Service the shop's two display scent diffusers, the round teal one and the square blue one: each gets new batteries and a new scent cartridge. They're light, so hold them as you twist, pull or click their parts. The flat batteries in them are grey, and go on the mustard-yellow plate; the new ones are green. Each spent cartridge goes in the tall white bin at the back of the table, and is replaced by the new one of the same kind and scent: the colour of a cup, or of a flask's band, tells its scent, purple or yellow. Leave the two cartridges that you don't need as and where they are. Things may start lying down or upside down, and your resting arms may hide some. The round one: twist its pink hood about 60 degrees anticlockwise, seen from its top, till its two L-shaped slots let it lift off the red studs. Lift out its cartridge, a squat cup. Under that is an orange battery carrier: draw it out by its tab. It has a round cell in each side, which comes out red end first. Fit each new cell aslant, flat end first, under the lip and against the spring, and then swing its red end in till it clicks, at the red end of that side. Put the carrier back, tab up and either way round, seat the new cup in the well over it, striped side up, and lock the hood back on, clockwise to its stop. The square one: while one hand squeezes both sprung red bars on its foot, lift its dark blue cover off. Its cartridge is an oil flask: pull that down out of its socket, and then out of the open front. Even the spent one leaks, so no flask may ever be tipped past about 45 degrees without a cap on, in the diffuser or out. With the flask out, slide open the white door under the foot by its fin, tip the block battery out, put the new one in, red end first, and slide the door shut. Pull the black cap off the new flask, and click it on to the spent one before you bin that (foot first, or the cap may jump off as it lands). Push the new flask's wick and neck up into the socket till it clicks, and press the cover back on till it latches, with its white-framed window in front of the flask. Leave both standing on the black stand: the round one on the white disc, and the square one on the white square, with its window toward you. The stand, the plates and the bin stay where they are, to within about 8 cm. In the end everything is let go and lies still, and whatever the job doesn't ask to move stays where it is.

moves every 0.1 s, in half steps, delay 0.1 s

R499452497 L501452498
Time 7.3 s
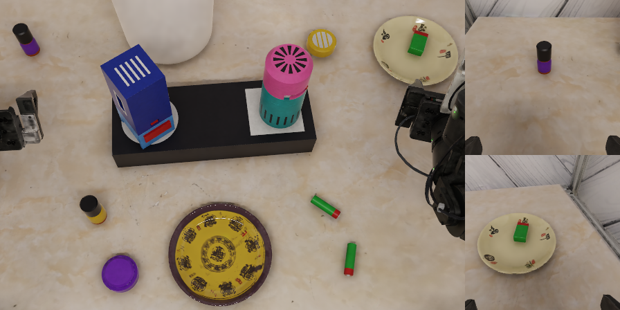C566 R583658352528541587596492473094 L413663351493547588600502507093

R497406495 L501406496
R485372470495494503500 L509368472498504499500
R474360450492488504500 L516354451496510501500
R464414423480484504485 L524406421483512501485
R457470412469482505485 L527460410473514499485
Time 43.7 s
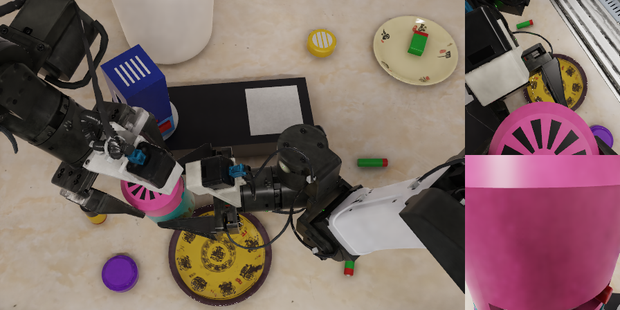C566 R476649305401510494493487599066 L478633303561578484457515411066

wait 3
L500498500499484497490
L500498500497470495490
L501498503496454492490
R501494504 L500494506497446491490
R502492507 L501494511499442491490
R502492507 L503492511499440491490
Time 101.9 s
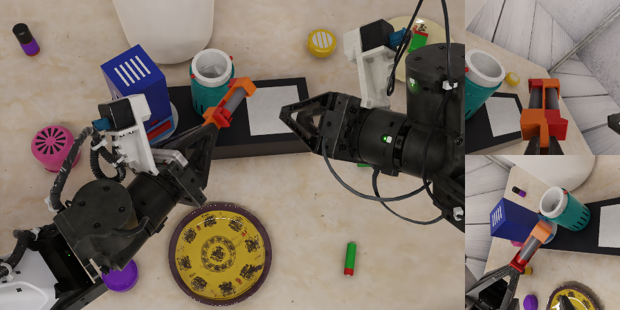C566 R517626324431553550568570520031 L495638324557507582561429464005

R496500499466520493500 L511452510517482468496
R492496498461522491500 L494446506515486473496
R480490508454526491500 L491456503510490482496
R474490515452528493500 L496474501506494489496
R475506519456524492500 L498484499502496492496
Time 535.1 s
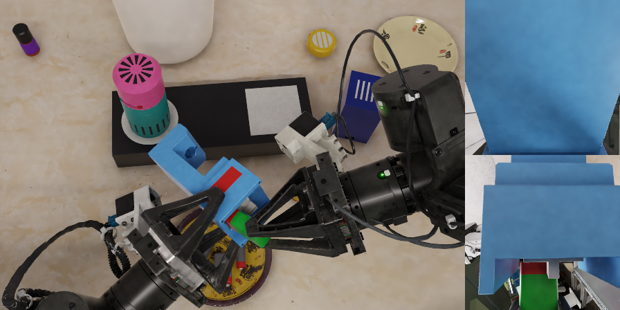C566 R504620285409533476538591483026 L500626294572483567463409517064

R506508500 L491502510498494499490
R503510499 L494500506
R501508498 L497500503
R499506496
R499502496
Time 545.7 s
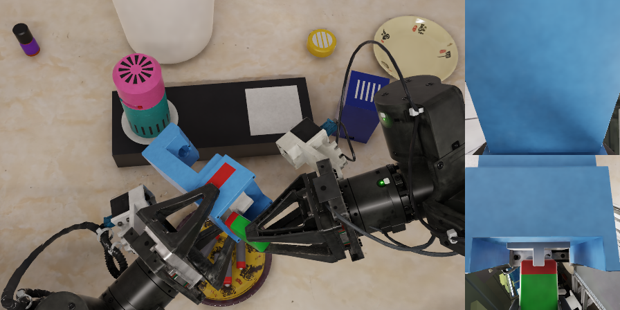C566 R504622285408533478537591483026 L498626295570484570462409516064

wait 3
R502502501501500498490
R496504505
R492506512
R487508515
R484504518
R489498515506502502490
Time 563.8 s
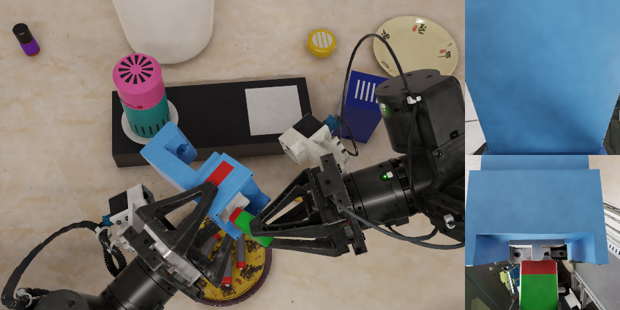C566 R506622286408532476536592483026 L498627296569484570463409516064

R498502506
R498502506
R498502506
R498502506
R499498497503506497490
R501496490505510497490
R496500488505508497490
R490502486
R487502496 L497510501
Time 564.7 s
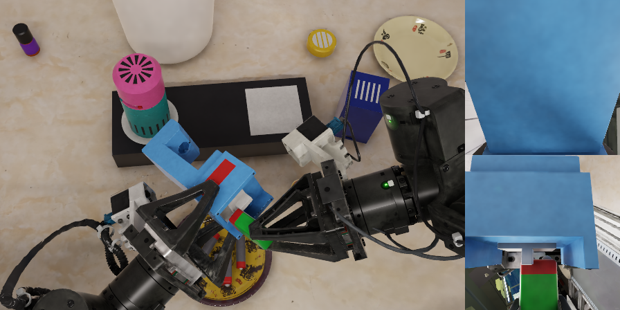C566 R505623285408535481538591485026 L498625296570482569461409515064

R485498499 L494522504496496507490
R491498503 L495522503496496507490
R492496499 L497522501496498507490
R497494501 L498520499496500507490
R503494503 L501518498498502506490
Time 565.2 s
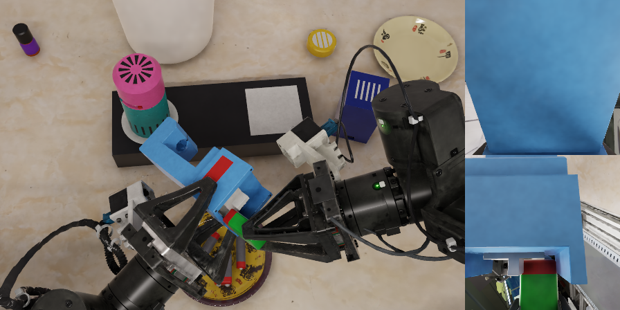C566 R504624286408536482539591483026 L498624297568482571460410515064

R506492506 L501516496498502506490
R508490507 L501512496
R511486510 L503510497
R513482511 L503506497
R510478508
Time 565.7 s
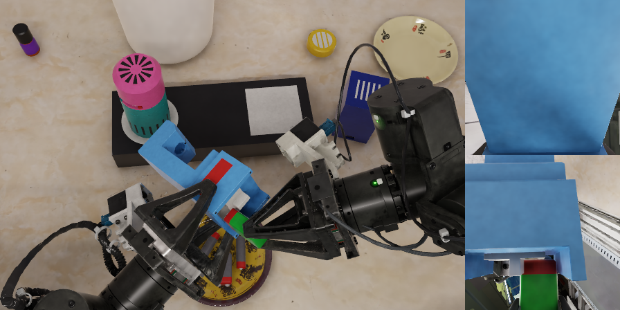C566 R504625287409536481540590483026 L498626297568484571462409516064

R507476504503498505490
R504476501502498507490
R504476501502498507490
R504476501502498507490
R504476501502498507490
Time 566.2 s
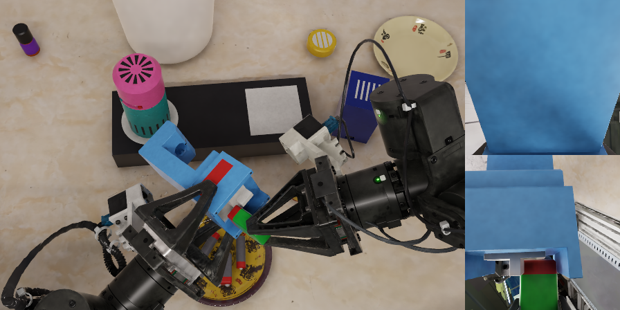C566 R505625287409537481540590483026 L498627297568484571463409516064

R502478501502498507490
R499480497502496507490
R499484497503496505490
R499486497503498505490 L500504500
R498490499 L500508500
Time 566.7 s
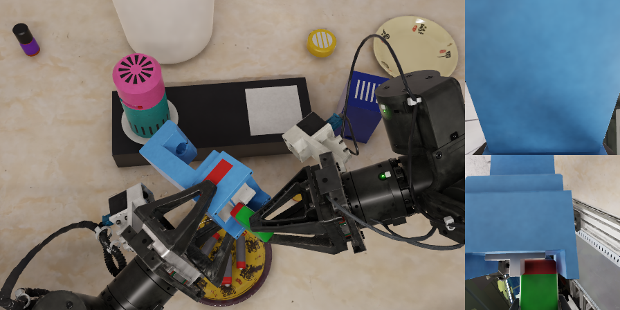C566 R506624288409536481539590482026 L498625296569482571461409516064

R497492501 L501510503
R497492501 L501510503
R497492501 L501510503
R498494499 L501510503
R498494499 L501510503
R498494499 L501508503
R500498500 L499508502
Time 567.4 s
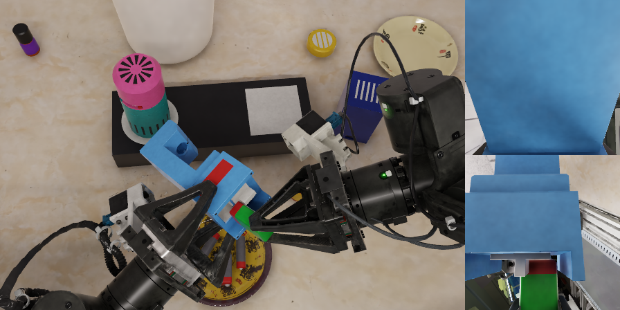C566 R506623288408535480538591482026 L498625296569482570461409516064

L499508504
L499508504
L499506504
L497506503
L497504503
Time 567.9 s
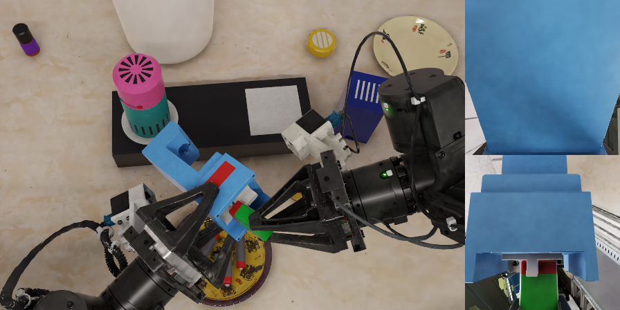C566 R505622288408534480537591483026 L498626296570483570462409516064

L497502503
L497502503
R497502497 L497502503
R494502492501502496490 L497502503
R491502489 L497500503
R490506486499504496490 L496500505
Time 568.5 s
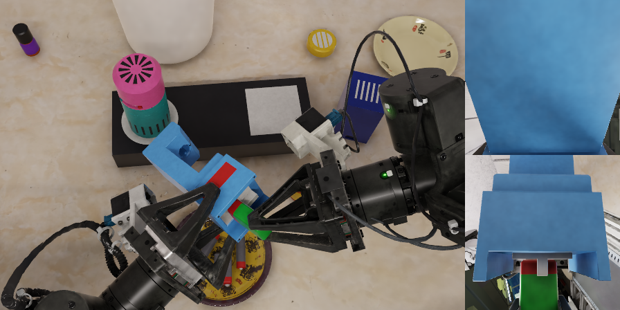C566 R505621288408534482537592485026 L498626296570484569463409516064

R493510489 L496500505
R497514491493502496490 L496500505
R499518491491500495490 L496500505
R499518489491498495490 L496500505
R499518489491498495490 L497500503
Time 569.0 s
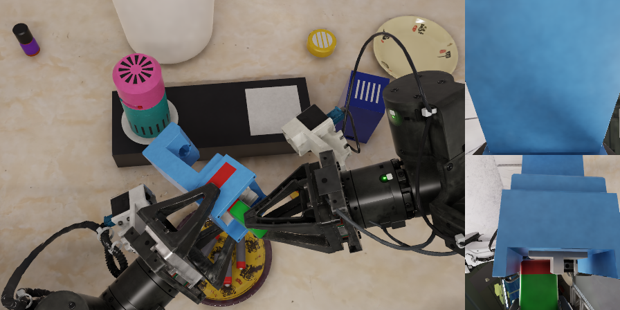C566 R504620288407535485536592487026 L498626296570484570463409516064

R499518489491496495490 L497500503
R499518489491496495490 L497498503
R501516490491498495490 L497496503
R501516490493498496490 L497496503
R501514490493498496490 L497496501
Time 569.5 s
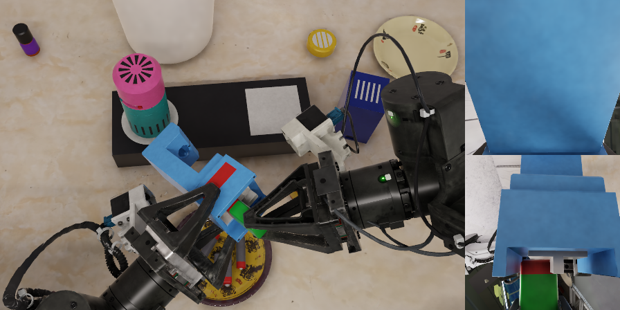C566 R504621288408535486537592486026 L498627296570485570463408517064

R501510492492498498490 L497494501
R502506492494498498490 L497494501
R502502494 L497494501
R502498494 L497494501
R501496496 L497496501
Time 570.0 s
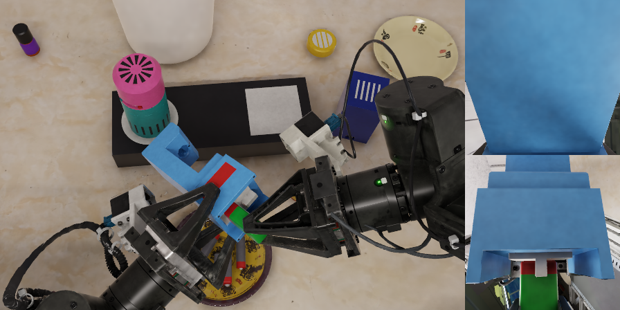C566 R504623287408537484539591484026 L498627296570485570463408516064

R499496496 L497496501
R499494497
R499494497
R499494497
R499494497
R499494497
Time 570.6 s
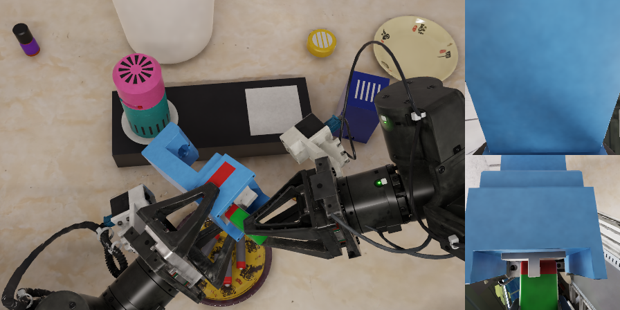C566 R504623287409537484540590483026 L498626296570484570463409516064

R500496500
R500496500
hold
hold
hold
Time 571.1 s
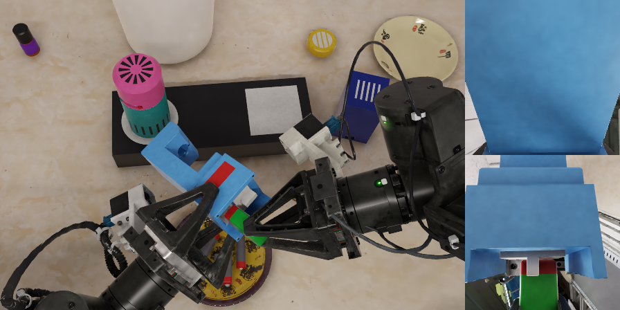C566 R504623286408536483539590483026 L498626296569484570462409516064

hold
R497496501501498503490
R494492500501496504490
R494494500
R495494503
R495496503
R497496503
R497496503
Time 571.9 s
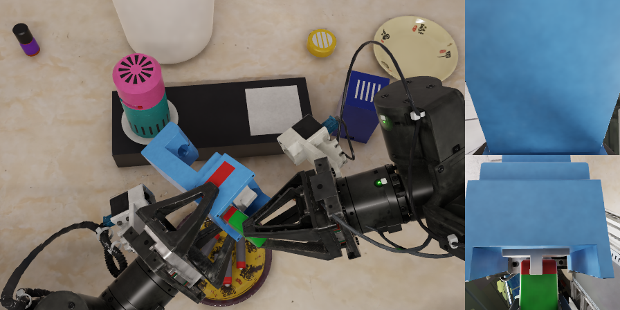C566 R504622286408535482538591483026 L498626296569484570462409516064

R497498503
R497498503
R497496503
R497496501
hold
hold
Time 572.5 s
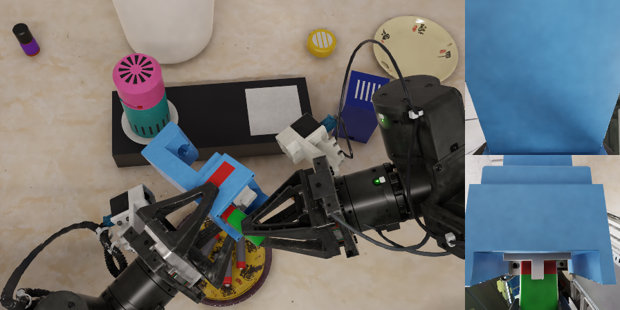C566 R503622286408535482538591484026 L498626296569484570462409516064

hold
hold
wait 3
R499502502
R497504503496500499490
R496506505
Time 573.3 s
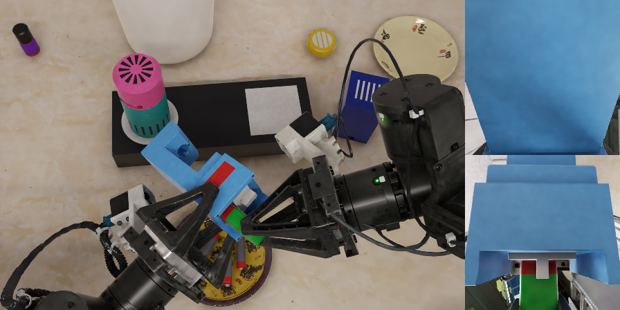C566 R503622286408535482538591484026 L498626296569484570462409516064

R496508505
R497506503
R497502503
R497502503
R495502503
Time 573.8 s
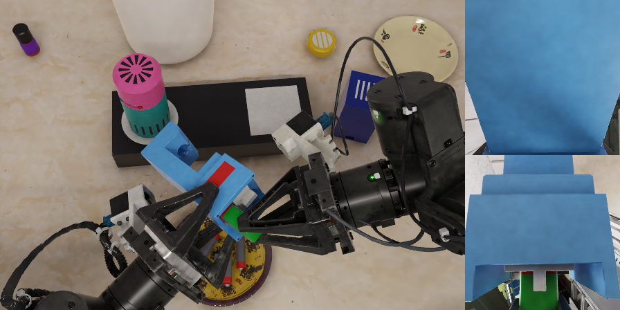C566 R503623287408535481538591483026 L498626296569484570462409516064

R494502504
R494504506
R496504507
R496502505
hold
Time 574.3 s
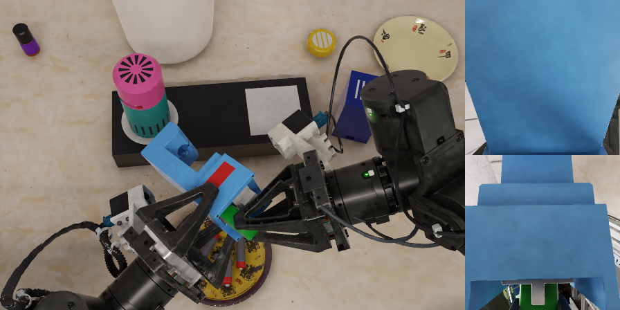C566 R502624288408535481538591483026 L498626296569484570462409516064

hold
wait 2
R496504505
R493506508
R493506508
R492506510503500499490
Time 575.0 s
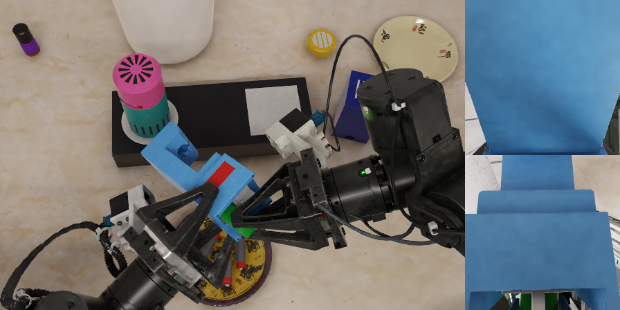C566 R501624289408535481538591483026 L498626296569484570462409516064

R491506510
R493504508
R496504505
R499504504
R499502502
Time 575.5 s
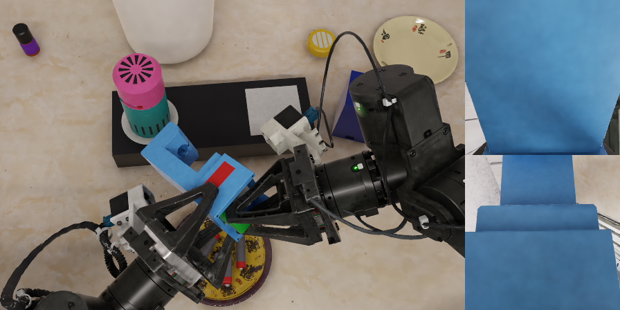C566 R500625290408535480538591483026 L498626296569484570462409516064

hold
hold
R499502502502500501514
R499502502502500501510
R499502502502500501508
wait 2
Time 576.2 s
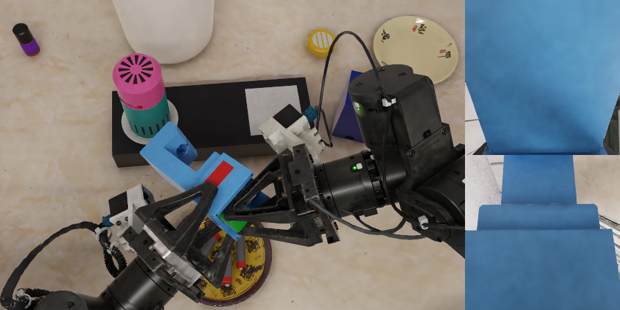C566 R499624290408535481538591484035 L498626296569484571462409516064

hold
hold
R522496505
R544488508
R555482505501504498500
R559478500499508497500
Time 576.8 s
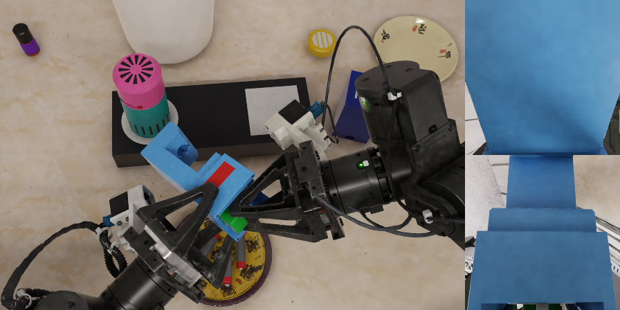C566 R502624292408535483538591486035 L498626296570484570463409516064

R538486481502518494489
R520492471504528493489
R507504473507538492486
R499516483504546489491
R497522501504554489489
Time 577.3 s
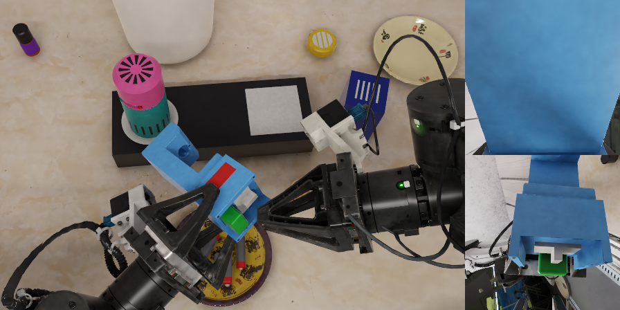C566 R507619288407537497537592491018 L498627296570484570463409516064

R500522513504560489493
R503520518506562489489
R506518521508564490493
R509520524509568490500
R512522527511570491500
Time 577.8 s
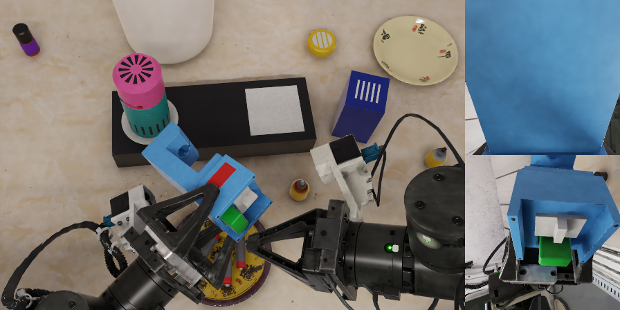C566 R503619283411540522539591491000 L498627296570484570463409516064

R509526543507558492500
R505526561504546495500
R498532569499534496500
R491534558499522497500
R487530546498514499500
